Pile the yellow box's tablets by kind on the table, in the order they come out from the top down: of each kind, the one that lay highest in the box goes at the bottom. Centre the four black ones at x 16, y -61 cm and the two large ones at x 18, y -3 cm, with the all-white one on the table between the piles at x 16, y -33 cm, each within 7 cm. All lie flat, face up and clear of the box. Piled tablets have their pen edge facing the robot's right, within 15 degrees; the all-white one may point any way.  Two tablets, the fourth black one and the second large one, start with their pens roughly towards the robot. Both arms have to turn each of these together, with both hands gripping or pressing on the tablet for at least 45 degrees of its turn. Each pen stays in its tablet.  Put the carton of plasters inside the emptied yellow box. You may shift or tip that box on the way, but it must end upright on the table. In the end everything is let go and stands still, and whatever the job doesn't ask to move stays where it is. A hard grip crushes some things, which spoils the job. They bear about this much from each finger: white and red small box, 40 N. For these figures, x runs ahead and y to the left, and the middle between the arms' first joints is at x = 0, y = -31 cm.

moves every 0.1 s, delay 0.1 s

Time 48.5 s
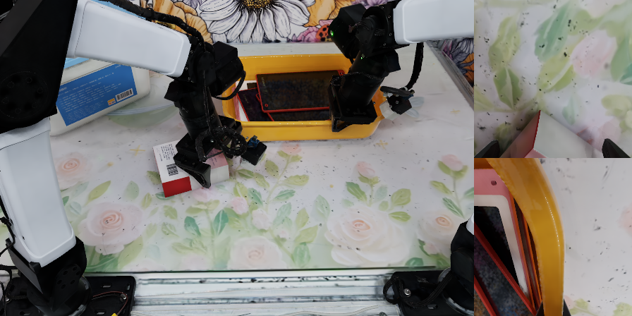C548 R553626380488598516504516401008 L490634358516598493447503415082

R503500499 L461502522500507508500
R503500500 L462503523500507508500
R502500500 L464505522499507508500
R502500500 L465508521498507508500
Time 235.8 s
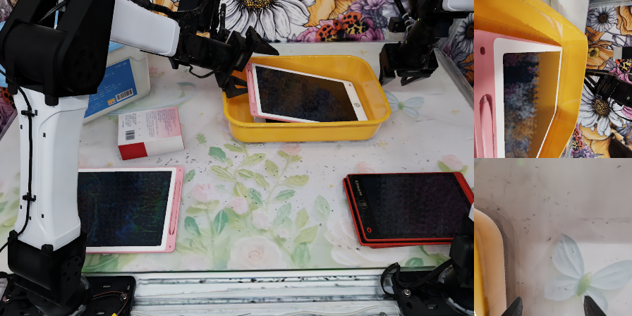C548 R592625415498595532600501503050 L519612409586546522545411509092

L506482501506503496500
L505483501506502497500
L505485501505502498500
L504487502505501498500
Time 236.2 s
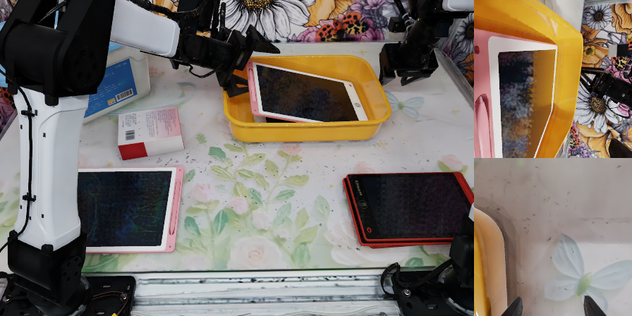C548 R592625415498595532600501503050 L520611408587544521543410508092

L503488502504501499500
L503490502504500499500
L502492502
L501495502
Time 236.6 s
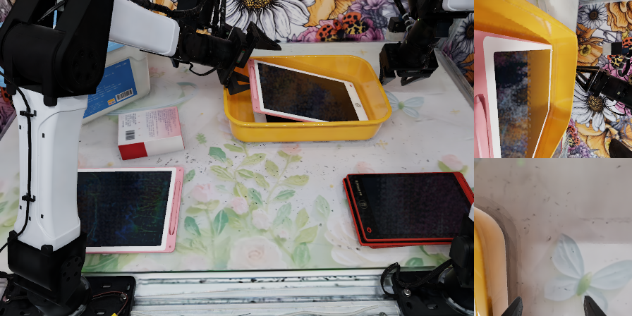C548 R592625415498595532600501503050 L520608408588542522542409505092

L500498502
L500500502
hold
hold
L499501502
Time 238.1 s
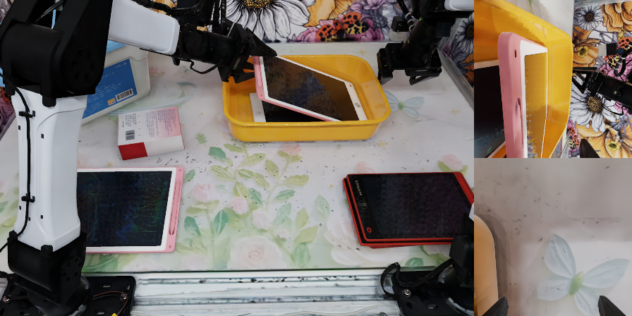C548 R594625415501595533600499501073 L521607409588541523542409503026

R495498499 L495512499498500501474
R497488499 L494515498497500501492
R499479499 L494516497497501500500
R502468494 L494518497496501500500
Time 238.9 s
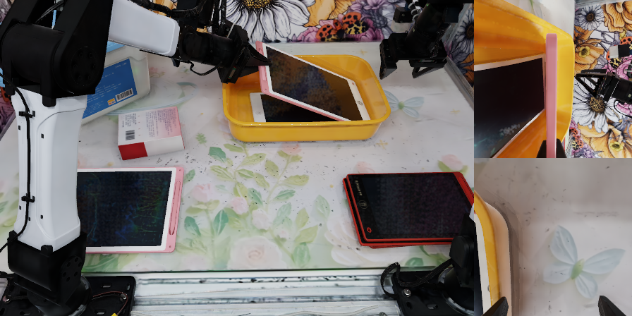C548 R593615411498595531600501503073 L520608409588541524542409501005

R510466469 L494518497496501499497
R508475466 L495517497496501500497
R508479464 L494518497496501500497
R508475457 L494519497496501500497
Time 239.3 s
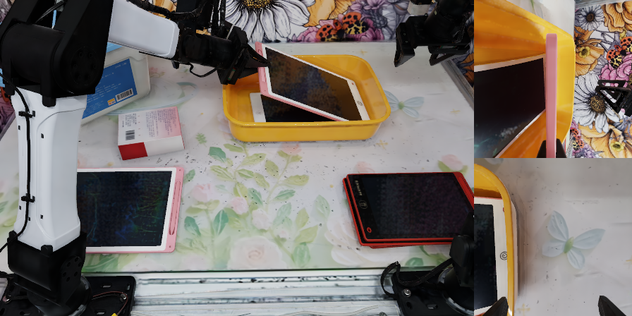C548 R595606403498595532600501503073 L520609409588541524542409501005

R508474466 L494519497496501500497
R506473467504504502500 L494518497496501500497
R505477466505507505500 L494518497495501499497
R503483467507512510500 L494515497495501499497
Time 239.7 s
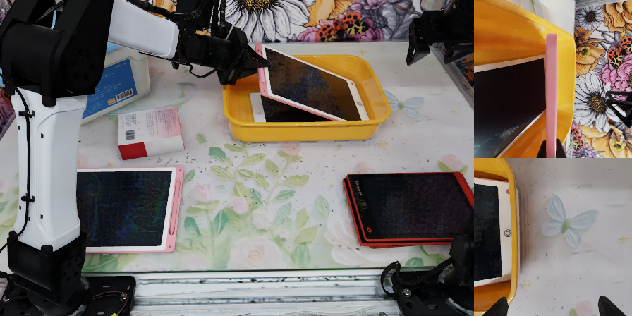C548 R596598394497594534600502502073 L520609409588541524542409501005

R502484475511516513500 L494509498495501499497
R499487482514518516500 L495499498496501499497
R497489489516519517500 L494492498496501499497
R497488493518520518500 L492482497496501498497
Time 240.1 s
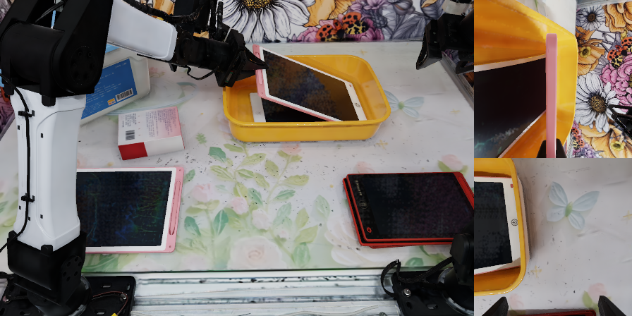C548 R595596385491590542598515488073 L518610409588541524542409502005

R497486495519520518500 L490472498496501497497
R498484496519521518500 L488460498498501495497
R499483497520521518500 L487448498499501493497
R499483497520521518500 L486440497500501490497
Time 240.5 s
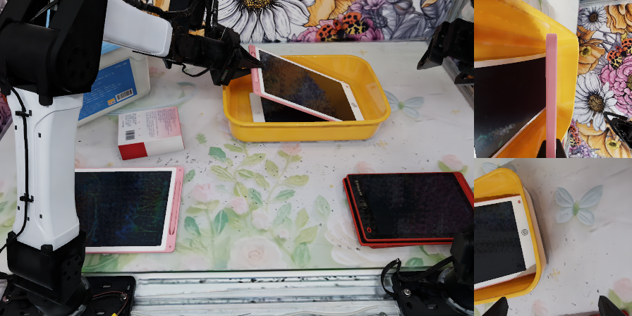C548 R593594381486582556590533473073 L515608409588542523541409506005

R500484496520521518500 L487435496501501487497
R500483497520521517500 L488438495501502484497
R501482497520521517500 L489444494501503482497
R501482497519521517500 L494455495501502481497
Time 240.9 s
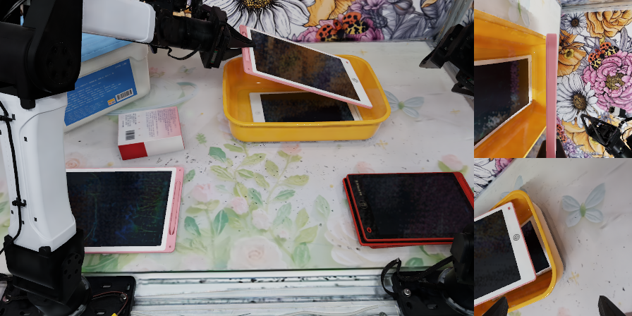C548 R592593378487570570577552463073 L511594410592531525531405505005

R501482497519521517500 L498465495501500480497
R497484501519521517500 L512472498502495483497
R493486504520521517500 L524474503503491486497
R489488511520522517500 L535474509505486489497
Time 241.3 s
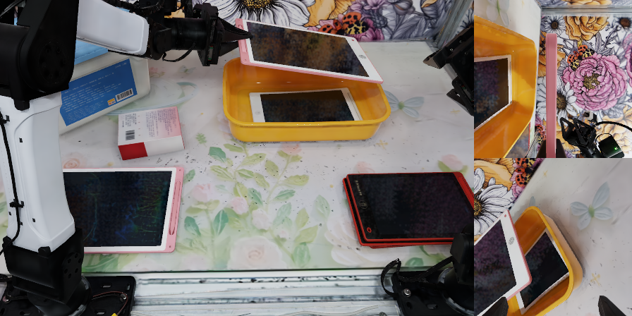C548 R588591375488558581561569460073 L511592410594519528518402508005

R489488515520524517500 L543479512505482490497
R490486518521526517500 L543489515503479492497
R492484519522528518500 L539499521501476493497
R494482518523530518500 L535506526500474494497
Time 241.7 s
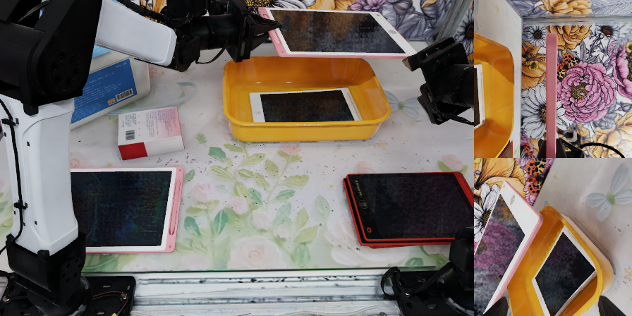C548 R579594378492547588544581460073 L528588409591512540511401504005

R495482518523530519500 L533504529500473495497
R496483518523530519500 L533495529501472496497
R498483516523530520500 L533485528503473496497
R505482511519525516500 L520481524503479496497
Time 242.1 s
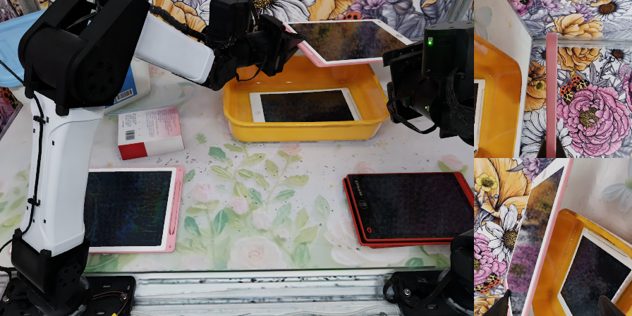C548 R571594383504535594525590465073 L541594414581515557512401508005

R506481508519524515500 L516487522501480497497
R506482507518522514500 L514495520499481499497
R501487506516519513500 L514500521498481500497
R505488504513516511500 L510500515498485500497
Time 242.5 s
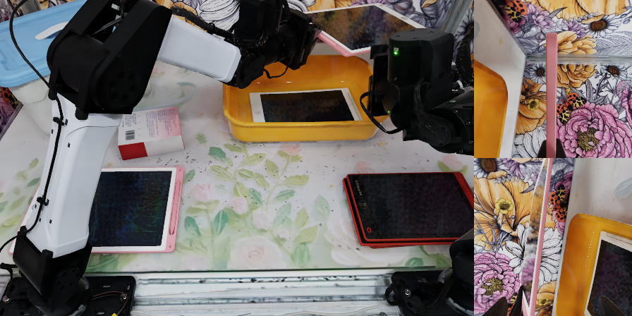C548 R567593386515526595510596472073 L548593418571515568512401508005

R507486502513515511500 L510499510499488499497
R506485502512514510500 L509496510500489498497
R503487502511512509500 L509493512500489497497
R503487502510511508500 L508492511500489497497
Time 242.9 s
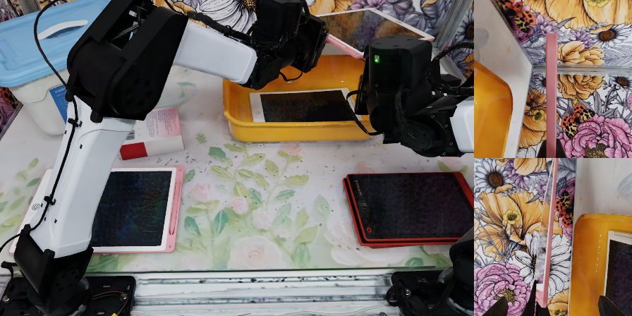C548 R566594387522521595502597478073 L551595419566518573515402511005

R503485503510511508500 L508491509500490497497
R503484503510510507500 L508492508501491497497
R502486503509510507500 L508493508501491497497
R504487501509509506500 L506494508500492497497
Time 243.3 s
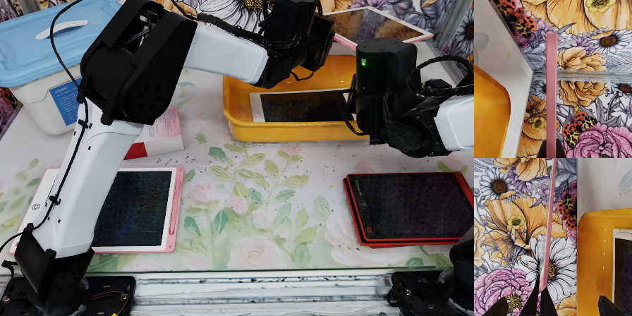C548 R565593388526518595497598482073 L554595420562519576516402512005

R505487501508508505500 L504493507500493497497
R507487500506507504500 L501491506501495496497
R507488499505506504500 L500490506501495495497
R506489499505505503500 L500489506501496495497
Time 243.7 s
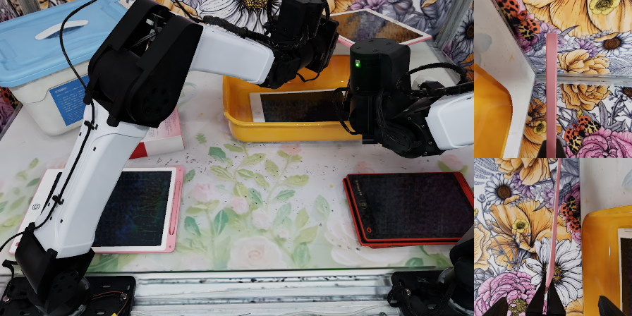C548 R565592389529516594493599485073 L555596420560520578517402513005

R506491499504504502500 L500489506502496495497
R505492499503503502500 L501490504502497496497
R504494499502502501500 L501492503501498497497
R503495499 L501494501
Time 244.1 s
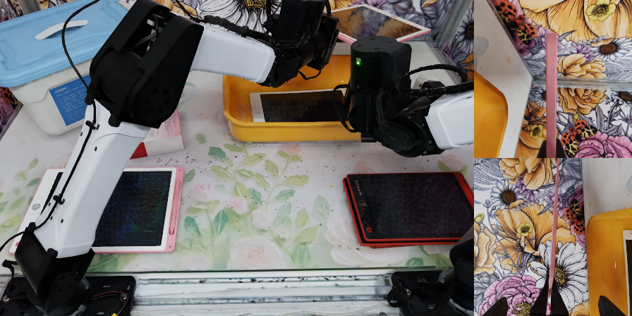C548 R566591388531514594492599488073 L555595422557519580514402513005

R502495500 L502496500
R501496500 L501497499
R500497500 L501498499
L501498500
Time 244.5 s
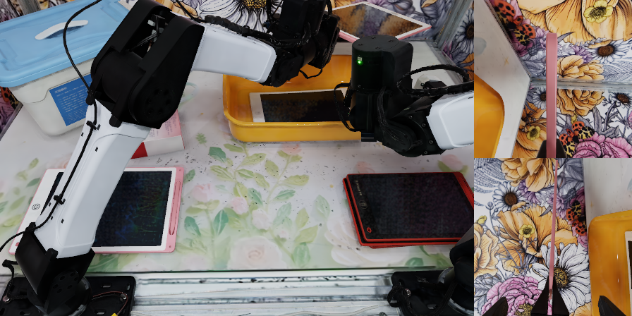C548 R566590388532513594491599489073 L555594422557518580513402513005

hold
hold
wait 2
R502501512
R504502524
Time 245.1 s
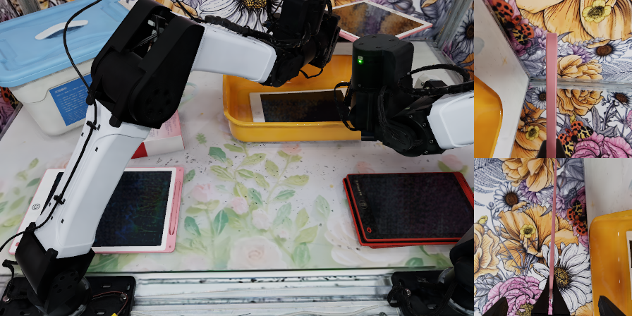C548 R566589388532513594491599489073 L555594422557517580512402513005

R504504533
R501509533
R498510527498496498500
R496508518499496499500
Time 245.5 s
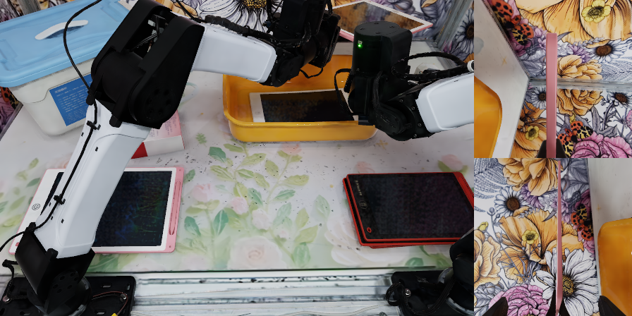C548 R569589398534512593490599491073 L555593422557517580512402513005

R497508515499496499500
R498508515498497498500
R499509515498498498500
R498509514497498498500
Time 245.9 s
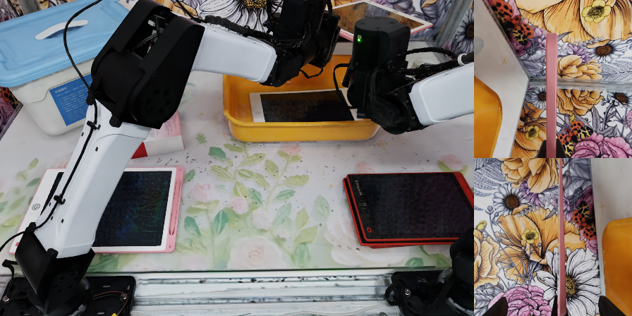C548 R569589402534512593489599492073 L555593422557517580512402513005

R498510513497497498500
R499510513497497498500
R500512513497497498500
R499512510497498497500
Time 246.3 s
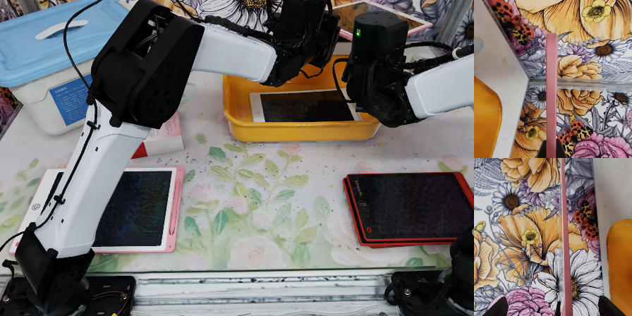C548 R569589405533512594489599491073 L555593422557517580512402513005

R498511507497498498500
R497509505498498498500
R498509504498498498500
R498509504497498498500
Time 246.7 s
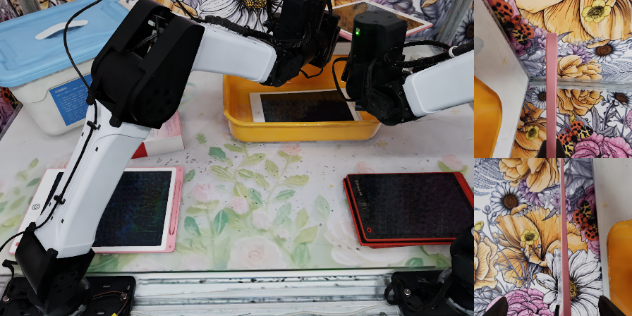C548 R569589405533512594489599492073 L555593422557517580512402513005

R498510504497498498500
R498509503497498498500
R499507502498499498500
R500503501
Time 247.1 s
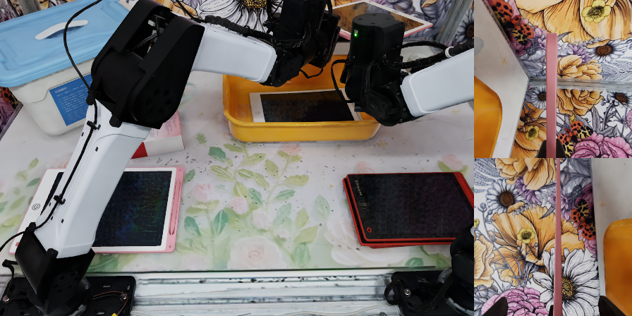C548 R568591406532513594490599489073 L555593422557517580512402513005

hold
hold
hold
R500500499500500500460
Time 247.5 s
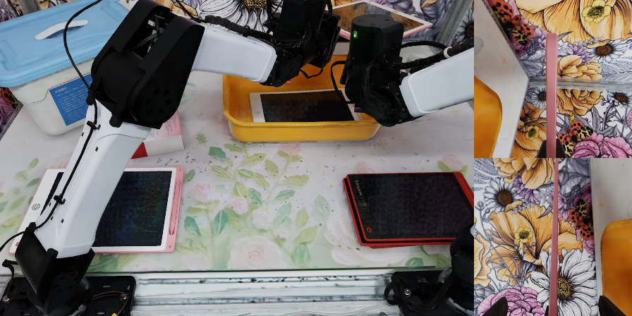C548 R568592407532514594491599489073 L555593422557517580512402513005

R500500500500500500460
R500500500500500500460
R500500500500500500465
R500500500500500500475
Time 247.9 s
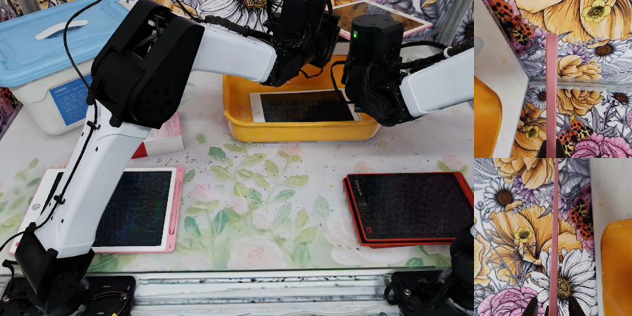C548 R568592407532513594491599489005 L555593422557517580512402513005

R500500499500500500495
R500502499
R500502499 L499502499
R500502499
R500502499 L500502499
R500502499
R500502499
R500502499 L499502499
R500502499
R496502500499498499496 L495502499500498501497
R493502500499496499496 L490502498500496501497
R481502501499489499496 L476502496500490501497
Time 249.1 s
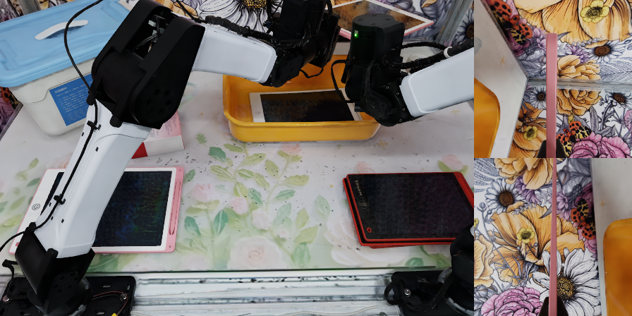C548 R569591407532513594490599490005 L555593422557516580511401512005

R471501503499484499496 L461502494500484501497
R474499503500486500496 L464499494500485502497
R470497503501484500496 L461496494501484503497
R467496504502483500496 L457495493502482503497
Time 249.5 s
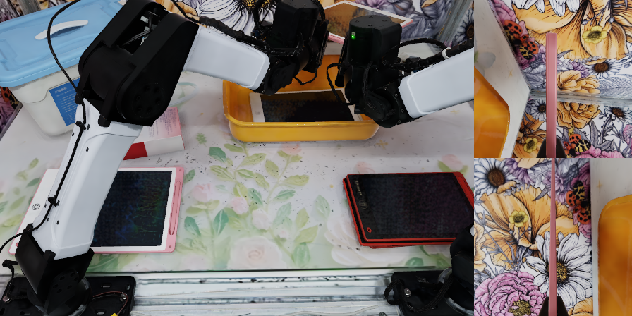C548 R562593407519516597492599486005 L547595421547517587508402515005

R467495504502483500496 L458494493502483503497
R463495505503482500496 L454493493502481503497
R460494506503480500496 L451493493502480503497
R462494506503482500496 L454493493502481503497
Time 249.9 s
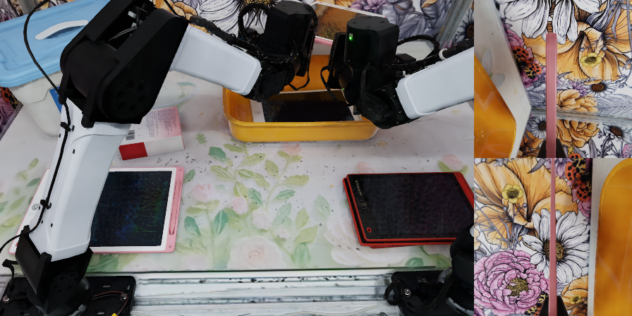C548 R553594408502516599494599484005 L536596419532518593506402517005

R459492507503480500496 L452491492502480503497
R456492507503479500496 L450491491502479503497
R459493506502481500496 L453492491502481503497
R455493506502480500496 L451492490502480503497
